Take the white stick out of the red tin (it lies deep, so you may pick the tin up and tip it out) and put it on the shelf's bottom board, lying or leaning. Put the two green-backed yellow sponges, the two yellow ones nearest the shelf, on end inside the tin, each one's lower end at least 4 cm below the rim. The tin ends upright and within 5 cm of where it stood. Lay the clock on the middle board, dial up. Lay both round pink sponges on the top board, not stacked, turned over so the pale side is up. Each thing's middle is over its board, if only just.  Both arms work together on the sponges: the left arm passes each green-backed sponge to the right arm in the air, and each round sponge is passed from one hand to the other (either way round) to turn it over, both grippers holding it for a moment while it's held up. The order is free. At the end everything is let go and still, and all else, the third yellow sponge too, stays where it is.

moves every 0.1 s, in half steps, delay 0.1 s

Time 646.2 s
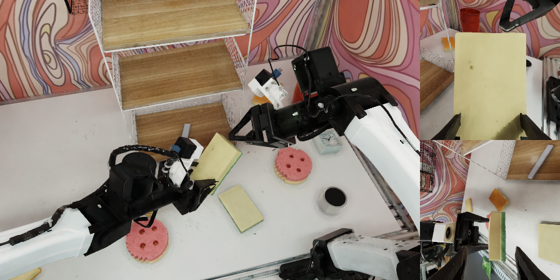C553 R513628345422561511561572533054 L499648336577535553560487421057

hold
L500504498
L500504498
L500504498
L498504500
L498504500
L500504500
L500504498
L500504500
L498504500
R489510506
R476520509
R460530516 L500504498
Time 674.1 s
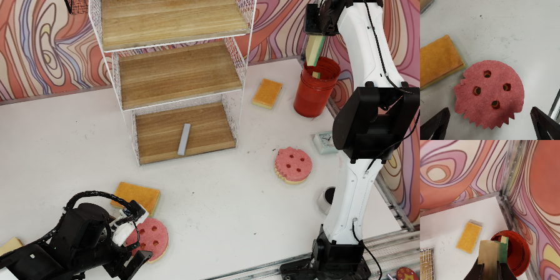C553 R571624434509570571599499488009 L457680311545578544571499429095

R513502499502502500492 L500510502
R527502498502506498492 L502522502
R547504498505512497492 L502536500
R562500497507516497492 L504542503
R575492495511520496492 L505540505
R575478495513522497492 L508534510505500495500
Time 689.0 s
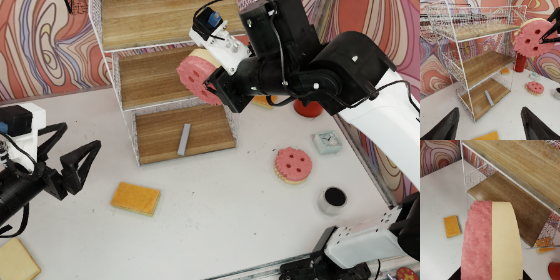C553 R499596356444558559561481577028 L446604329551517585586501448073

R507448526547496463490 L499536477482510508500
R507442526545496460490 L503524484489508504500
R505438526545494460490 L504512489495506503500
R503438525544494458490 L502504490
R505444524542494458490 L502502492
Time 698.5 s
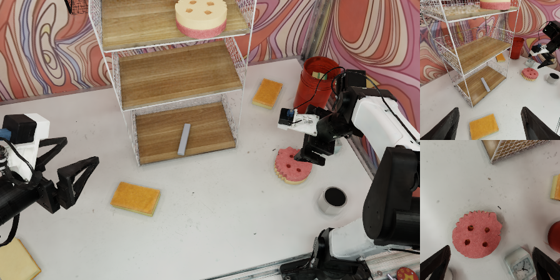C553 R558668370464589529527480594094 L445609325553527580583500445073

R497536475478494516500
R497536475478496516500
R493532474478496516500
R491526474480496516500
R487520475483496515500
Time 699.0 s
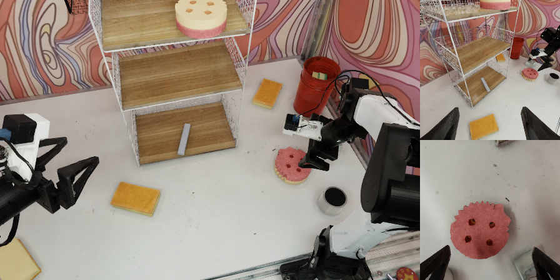C553 R562675370462590522527488595094 L445609325553527580583500445073

R487516475485496515500
R487516475485498515500
R487516475483498515500
R487520475482498517500
R485516474483498515500
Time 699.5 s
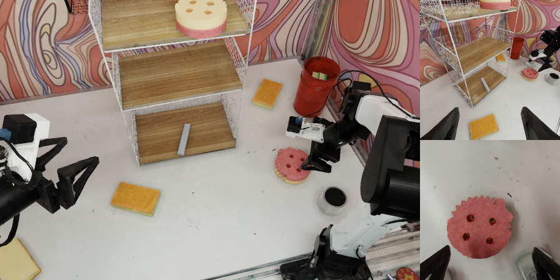C553 R564678370461590519528491596094 L445609325553527580583500445073

R483508476485498515500
R478502477487498514500
R478500477487498514500
R478500477487498514500
R478500477487498514500
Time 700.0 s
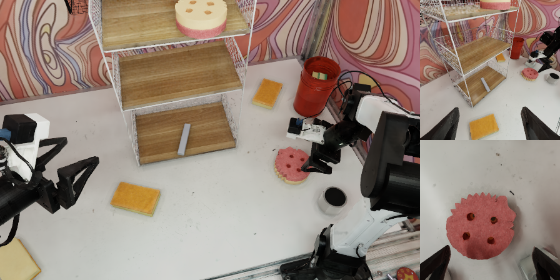C553 R564680369461590518528493596094 L445609325553527580583500445073

R480500477489498512500
R485498483490498510500
R490498488494498507500
R495498493
hold
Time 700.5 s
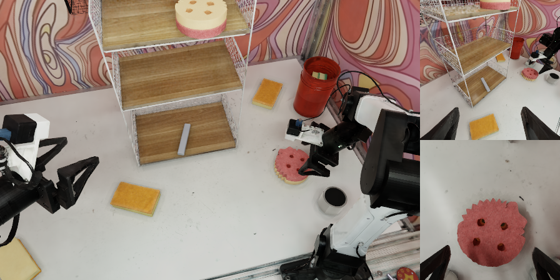C553 R561680366455588512527500596094 L445609325553527580583500445073

hold
R503498505
R503498505
R503498505
R504498503
R504500503
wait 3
R502512502 L515494507492500500500
R502524502 L530488512485502503500
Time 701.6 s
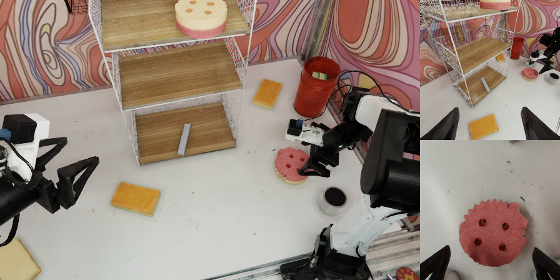C553 R561680366455588512527501596094 L445608326553527580583500445073

R502538502 L550482523474502507500
R501554496 L557486528465498509500
R499560494 L559492533456494513500
R501558496 L555498532454492515500
R500542498 L532508521463490513500
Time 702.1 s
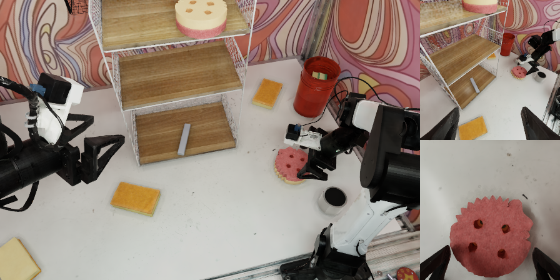C553 R562686367455588513527500596094 L459600332558540571579494439073

R500538498 L526516512463490513500
R501536496 L524514503465492513500
R499536494 L526502503471496512500
R499532494 L520512502473496511500
R499522494 L503526495478494510500
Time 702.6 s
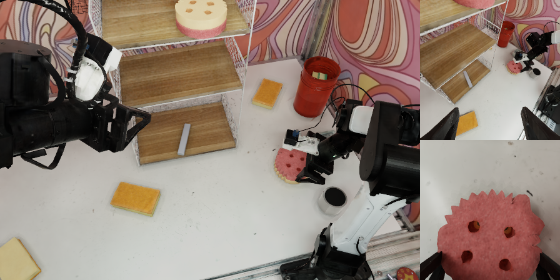C553 R562692367455588513527499596094 L468597338555555563580487442073

R499516494 L496526489484496509500
R498514491496500499460 L495522487490496508500
R496514489496500499460 L496514491492498507500
R497514487496500501460 L497512493495498505500
R497514487496500501460 L497510495495498503500
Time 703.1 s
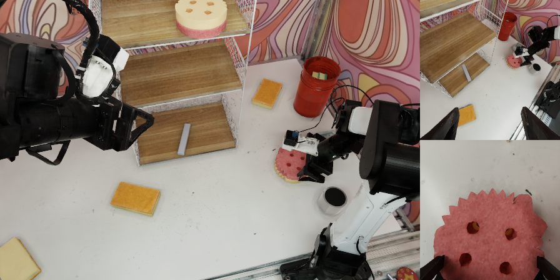C553 R562692368455588514527498596083 L468599337553560560581485443073

R496510489494500501460 L497512495
R496496489494500501490 L499510496
R496482489494500501490 L498506498
R486456487497502505490 L498506498
R477432485498502510490 L498504500
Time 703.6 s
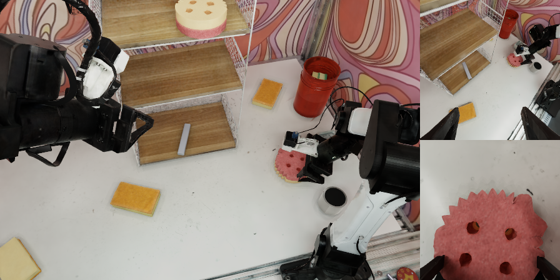C553 R562693368455588514527498596083 L468600337551562559582485444073

R460412485505504515490
R448400493512506523490
R443406498515506524490
R432414494514506530490
R424420490513506533490
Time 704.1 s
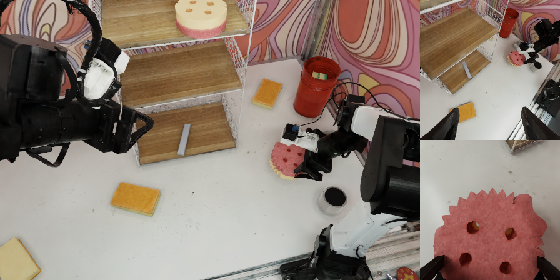C553 R556681365448584518529497596083 L468600336551562559582485444073

R417424487515508538490
R416420491516508540490
R415418494520510541490
R416416501522510539490
R418414503524510540490
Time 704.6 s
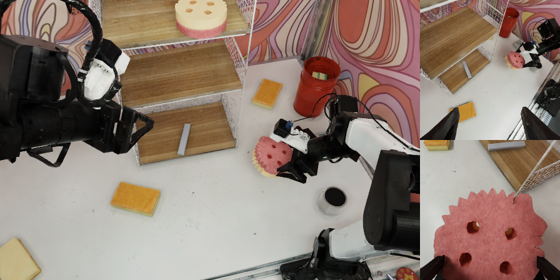C553 R543672360435573523532499595083 L468601336551563559582485444073

R419410505524510542490
R421408508524510542490
R421406508524510542490
R420404510526510542490
R422402510526512542490
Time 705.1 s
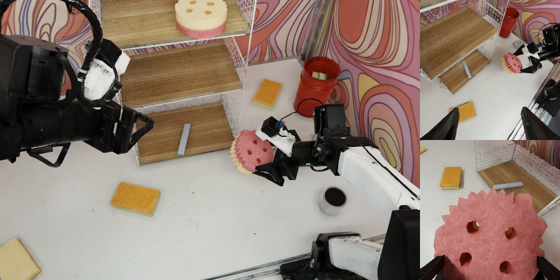C553 R526661356422554533537498593083 L468601336551563559582485444073

R424398511528512543490
R425392515530514543490
R429388518530518543490
R431384518531520545490
R433380519533522546490
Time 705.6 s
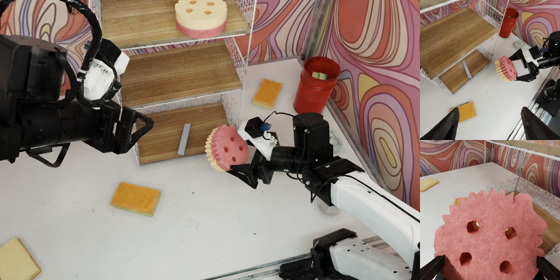C553 R510652353414535536539499592083 L468600336551563559582485444073

R437376519535522548490
R437372517534524550490
R439372518534524552490
R442370514532524554490
R444364513533524556490
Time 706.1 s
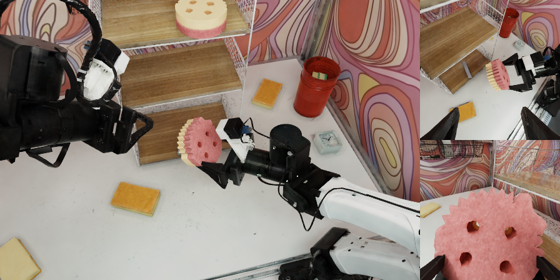C553 R494643350411515542542498591083 L468600336551563559582485444073

R447360509533524558490
R453356509533524558490
R473358513530522553490
R483356515528520553490
R487362512526518550490
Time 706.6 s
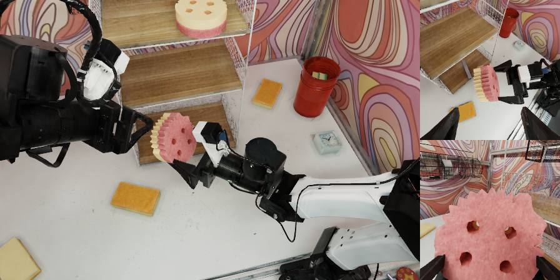C553 R482638349412500547547496588083 L468600336551563559582485444073

R485376505523514546490
R487388501520512543490
R494392501518512541490
R500398502517510536490
R502402500517510534490
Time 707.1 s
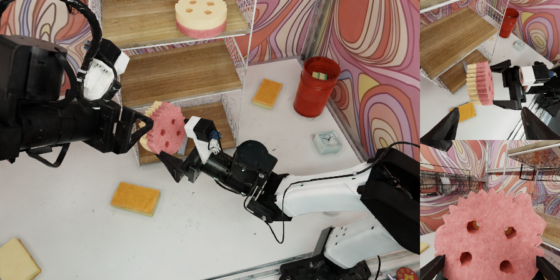C553 R476630350415486551552496586083 L468600336551562559582485444073

R502406500515508534490
R498410498516508532490
R498412498516508532490
R504414499514508530490
R508418500513506527490
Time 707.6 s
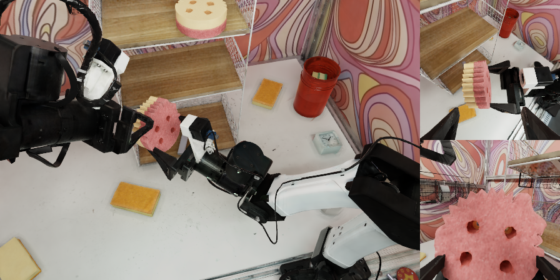C553 R473626349417480552553497585083 L468600336551562559582485444073

R513422499513506527490
R513424499511506525490
R513428499511506525490
R511428498512506523490
R511436498510504520490
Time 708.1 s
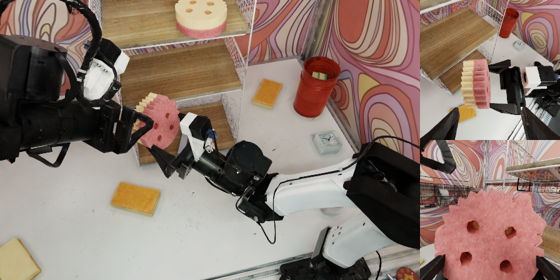C553 R473623350418476552554498584083 L468600336551562559582485444073

R511454498507502516490
R511472498504502509490
R507484497
R505490497
hold
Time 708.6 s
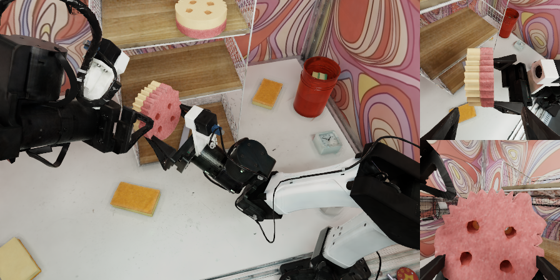C553 R474616350422467553556499583083 L468600336551562559582485444073

hold
R498506500
R498506500
R498506500
R498506500
R498506500
R498506500
R498506500
R498506500
R498506502 L503510513
R498504502 L507518526
L516532540
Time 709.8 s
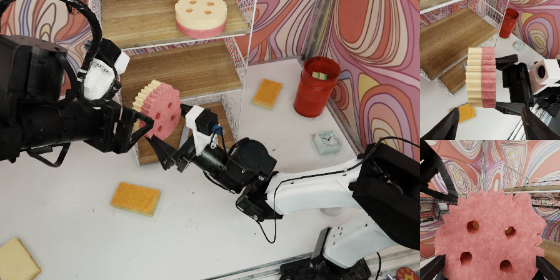C553 R475616349422467553556499583083 L468601337551562559582485444073

L521540554
L527544557
L530542553
L526528540
L520516529
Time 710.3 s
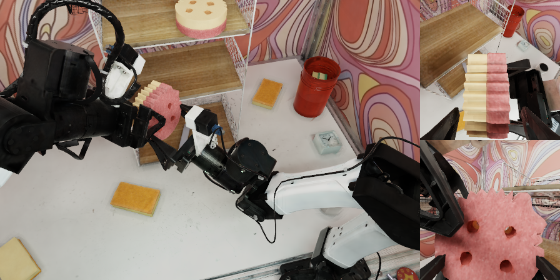C553 R474616349422467553556499583083 L471608344550563559582485445073

L514508519
L510506512
L508510510500502502460
L507512508500502502460
L507514508497502504460
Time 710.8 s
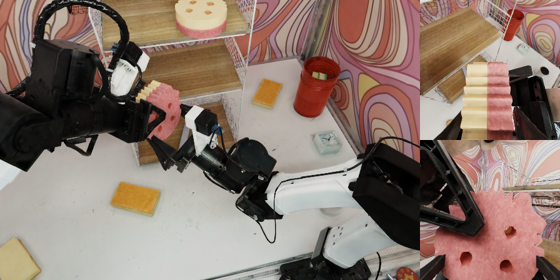C553 R475616349422467553556499583083 L473608347551561560582486445043

L507512506498502502466
L507512504498504502473
L507512504498504502473
L507510504498502502473
L506510501
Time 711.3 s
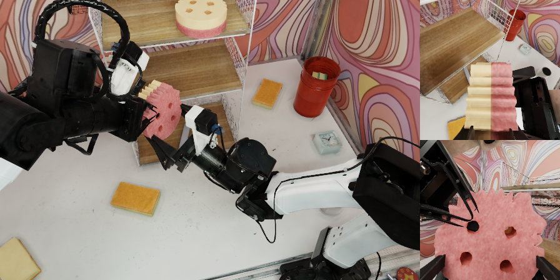C553 R475617350422468554557499582083 L472609348550561561583487445028

R499498496 L504508499
R499498494502498502514 L504508499
R502498492502496502514 L502506498
R511500488502496502512 L503506496
R520504482 L499498496
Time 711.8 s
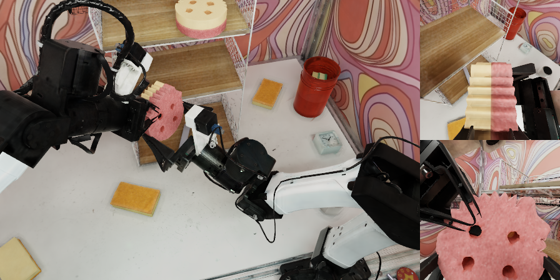C553 R475617350422468554557499582095 L473611349550563560582487445028

R542514474500498502500 L495492493
R564524468500500500500 L495490495
R581530474496504499500 L484480497504498501490
R587532484494508499500 L474470499505498503490
R581534495491510496500 L470464498507498504490
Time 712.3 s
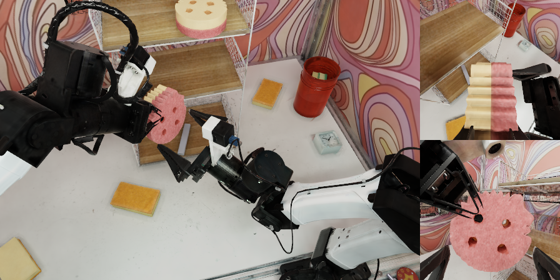C553 R483620345422468554557499582095 L474612348550564558582486444028

R579546513485512493500 L470454498512500509490
R579560523480514488500 L470452498516500513490
R582572529477516483500 L468450497519502518490
R553566519479510485500 L472462498515500515490
R551568521479508485500 L478468499516500520490
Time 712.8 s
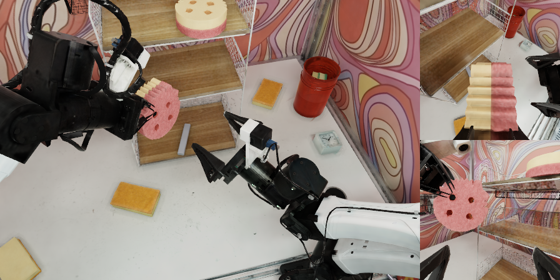C553 R500622347427470562564502577095 L471606347549563560581492442028

R554578524475510482500 L482472500519498525490
R573588532472514480500 L483464503522500529490
R556568518476508487500 L485468503519500525490
R549574519475506484500 L484470507521498527490
R551586521471508484500 L486474507520498529490
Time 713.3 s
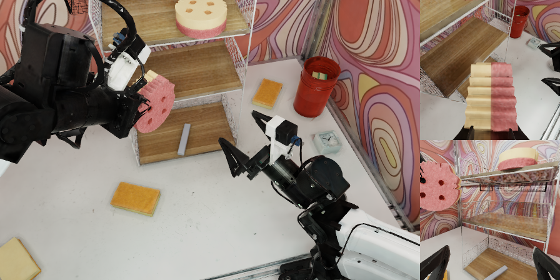C553 R513625352432476569571504570095 L470602347542562566580507441028

R568594529469512481500 L490470508524498534490
R550580517474508486500 L488472510519498526490
R546578516474504488500 L485470511521496527490
R547586518472504488500 L485468515520496531490
R566588524470510488500 L488462516524496534490
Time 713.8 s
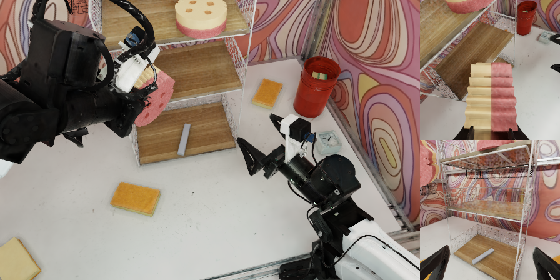C553 R525633357437487577577504564095 L470599347534561571577525441028

R547570512475506491500 L489468514519496526490
R541568509477502491500 L487470516519494528490
R547570512477504491500 L486466518520494531490
R567576520476510489500 L490460520522494533490
R547568512479506492500 L488470516519494528490
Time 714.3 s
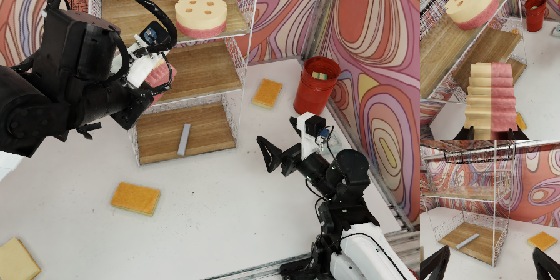C553 R538641363445499584583506555095 L472594350526558578571543444028

R541566509481502492500 L486470518518494530490
R545562511483504492500 L486466518520494533490
R565566520482510490500 L489458522522494533490
R547548512489508492500 L488466516517494526490
R545536511494506491500 L486468518517494528490
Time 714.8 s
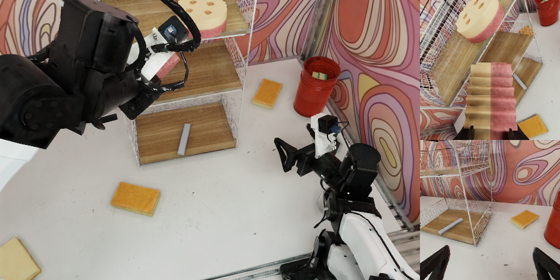C553 R550653367453514587588510546095 L473589353517553583563559449028

R550530515496508489500 L486468518518494532490
R567532522497512487500 L490460520521494535490
R551524519498508489500 L489468514519494528490
R549522519498508489500 L488470516519494528490
R555522522501508488500 L488466520518494530490
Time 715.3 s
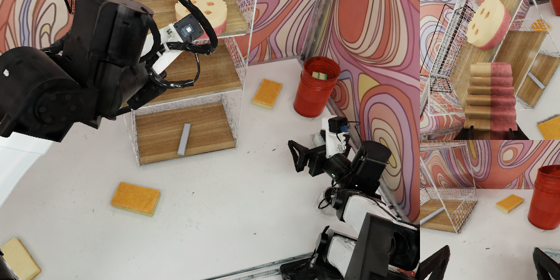C553 R561662371460524588591511539095 L473585356510547588552573455028

R570528527499512485500 L492458527522494533490
R553522519501510488500 L493464523519494525490
R552520517501510488500 L489468524517494526490
R557520520499510485500 L486468528518496530490
R572532525494514489500 L487470534518496532490
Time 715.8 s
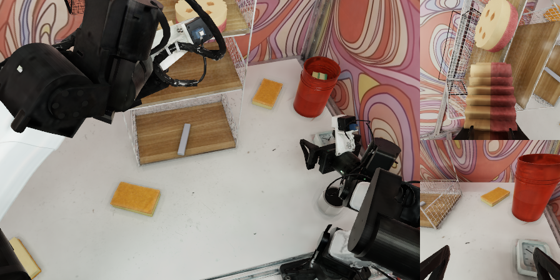C553 R572668376467529590594507532095 L473581359503541591539584461028

R554526517496512491500 L488474528515494526490
R547526512496510491500 L485478534513494527490
R543524511496510491500 L480480537513494527490
R549524512496512491500 L475480540513494527490
R543524509496512491500 L474480535513492525490
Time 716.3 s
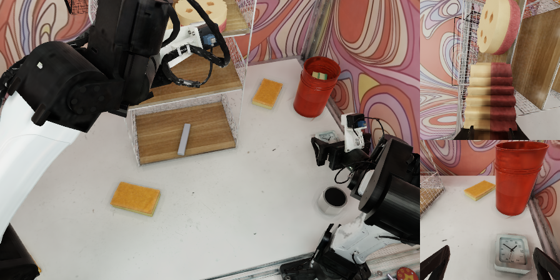C553 R581673381474534590596505527095 L474580364498537593522591465028

R536520505495512493500 L476486536511492525490
R530518502497510493500 L480494535507494524490
R526514501497510495500 L480496535506494522490
R525516499497508495500 L481496533506492520490
R521512498496508497500 L482496527507492516490
